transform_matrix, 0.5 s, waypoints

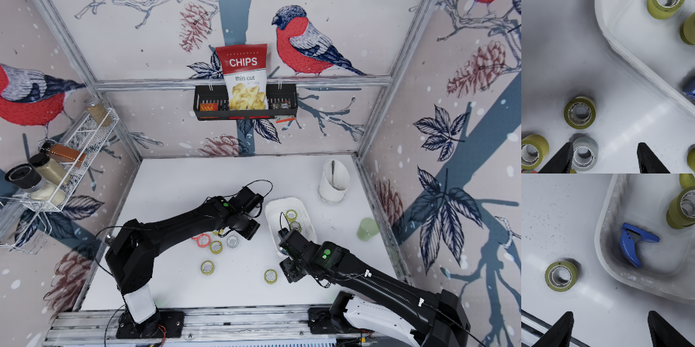R 153 -160 98, 32 17 -93, 51 -86 2, 65. L 291 -4 95, 29 -22 -93, -63 -78 -1, 55. Camera -115 -51 886, 64 -1 -77, -2 -100 -1
right matrix: 0.795 0.513 0.324 0.153 0.484 -0.858 0.173 -0.160 0.367 0.020 -0.930 0.098; gripper: 0.065
left matrix: 0.726 -0.626 0.286 0.291 -0.587 -0.780 -0.218 -0.004 0.359 -0.009 -0.933 0.095; gripper: 0.055

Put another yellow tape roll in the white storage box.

right matrix: 0.722 0.644 0.254 0.133 0.608 -0.765 0.211 -0.089 0.330 0.002 -0.944 0.060; gripper: 0.064
left matrix: 0.847 -0.451 0.282 0.269 -0.422 -0.892 -0.160 0.156 0.324 0.017 -0.946 0.103; gripper: 0.056
